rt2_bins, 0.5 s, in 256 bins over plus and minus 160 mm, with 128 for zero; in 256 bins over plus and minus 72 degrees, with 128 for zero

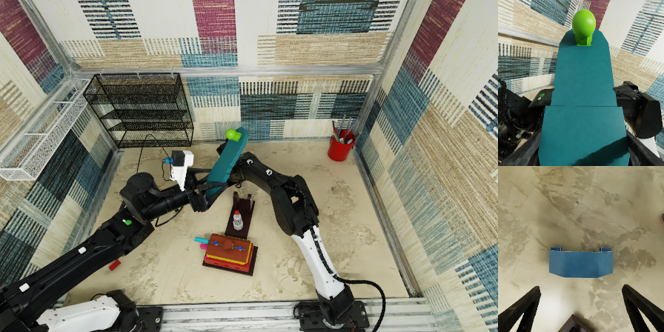R 482 3 57, 41 19 -89, 45 -89 1, 92. L 270 18 351, 47 -88 -2, -83 -44 35, 78. Camera -122 -65 881, 63 0 -77, -3 -100 -2

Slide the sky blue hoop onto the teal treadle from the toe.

0 131 130 120 127 128 128 1 128 128 128 128 128 128 156
